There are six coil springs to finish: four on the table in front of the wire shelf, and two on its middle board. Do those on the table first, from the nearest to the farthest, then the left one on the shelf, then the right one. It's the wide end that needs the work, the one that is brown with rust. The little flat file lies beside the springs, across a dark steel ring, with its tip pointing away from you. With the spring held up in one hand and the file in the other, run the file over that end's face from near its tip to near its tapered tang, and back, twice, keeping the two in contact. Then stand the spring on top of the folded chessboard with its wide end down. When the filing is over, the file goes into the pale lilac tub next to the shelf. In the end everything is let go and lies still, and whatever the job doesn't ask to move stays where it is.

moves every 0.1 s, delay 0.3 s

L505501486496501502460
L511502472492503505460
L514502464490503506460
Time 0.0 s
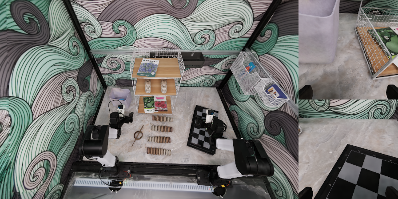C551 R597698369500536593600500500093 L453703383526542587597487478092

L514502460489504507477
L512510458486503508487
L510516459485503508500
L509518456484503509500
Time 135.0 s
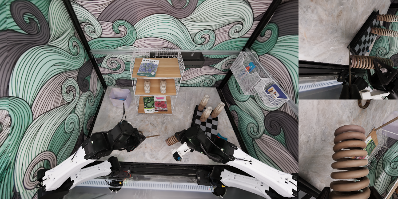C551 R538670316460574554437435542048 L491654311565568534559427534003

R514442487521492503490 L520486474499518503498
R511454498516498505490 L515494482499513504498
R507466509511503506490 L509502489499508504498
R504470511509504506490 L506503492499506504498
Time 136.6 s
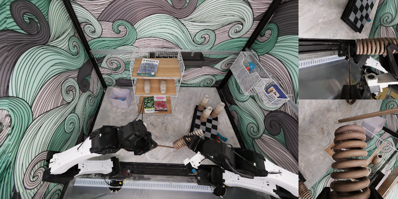C551 R544651307453560565430430514048 L505643298571570510568429517003

L499505499
L500504500
L500504500
L500503500
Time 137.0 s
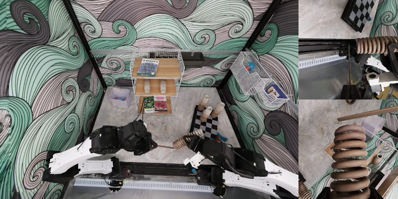C551 R544651307453560565430430514048 L505643298570570510569429516003

L500503500
hold
hold
hold
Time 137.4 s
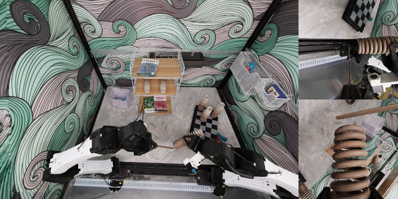C551 R544651307453560565431429514048 L505644298570571509569430515003

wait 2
L507492502499498500498
L513485503499497500498
L516479504499497500498
L515477505499497498498
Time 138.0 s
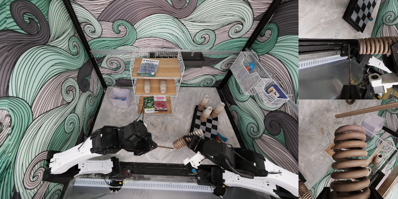C551 R544651307453560565431429514048 L505645298569572509570430516003

L508486505499497499498
L500490502500497499498
L498491501500497498498
L499491502500497498498
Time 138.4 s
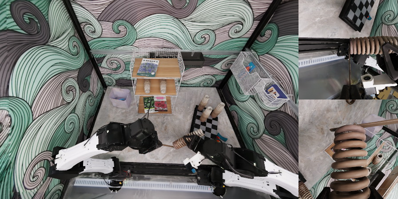C551 R544651307453560565431429514048 L511641298568573508571432516003

L499492502500497498498
L499492502500498498498
L500493502
L501494502
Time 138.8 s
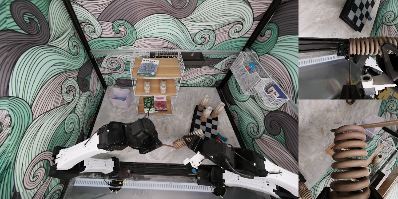C551 R544651307453560565431429514048 L511641298568573509571432517003

L502495501
L502496501
L503497501
L503497501
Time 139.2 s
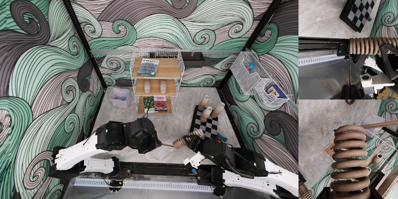C551 R544651307453560565431429514048 L510640298568573509571432518003

L503497501
L503497501
L503497501
L503497501
L502497501
L502497501
L502497500
L502497500
L502497500
L502497501
L502497501
L502497500
L502497500
L512505502
L521513504500500500498
L530525507
R499502499 L535533509500500502498
R499502498 L530530507
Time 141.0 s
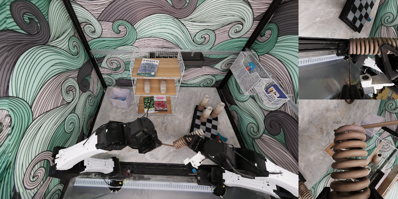C551 R544650307452559565431429514048 L511640299568573509571432518003

R499502499 L528530507500500501498
R499502499 L527532506500499501498
R498502498 L524528505
R499502498 L520525504
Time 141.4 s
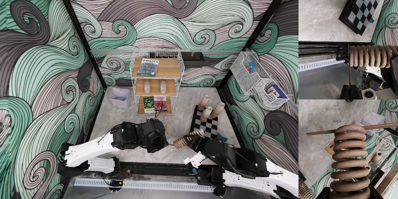C551 R544650308453559566431429514048 L520648301566575509573434519003

R499502499 L516520504
R499502499 L509513503
R498502499 L505507502
R498502499 L492493498
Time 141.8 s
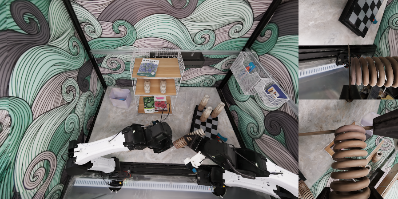C551 R544650308453559566431429514048 L526656302565576509573435518003

R498501499 L482482496
R498501499 L471470493500499498498
R499502499 L461459491500499497498
R500503499 L455454489501499495498
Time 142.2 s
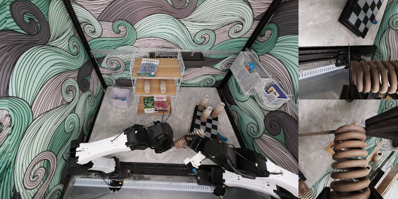C551 R544650308453559566432429515048 L527657303565576509574435518003

R501503499 L455454489500500495498
R501503500 L465465491500500497498
R502503500 L475474494
R502503500 L497495500
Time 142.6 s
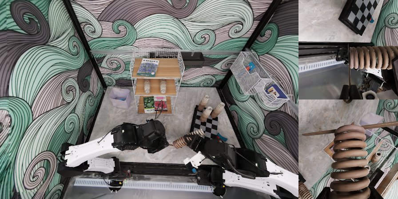C551 R544650307452558565432428514048 L516645300567573510571432518003

R502503500 L514511504500500500498
R502503500 L526524507499500501498
R501501500 L535534508
R500499501 L532530507
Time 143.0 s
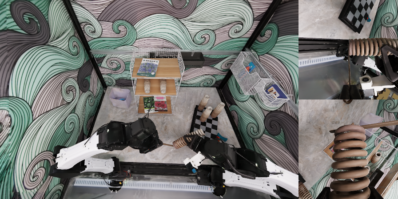C551 R544650307452558565432428514048 L511640299568573510571432518003

R499498501 L530529507500500500498
R499498501 L529529506499500500498
R499497501 L525525506
R498497500 L522523505
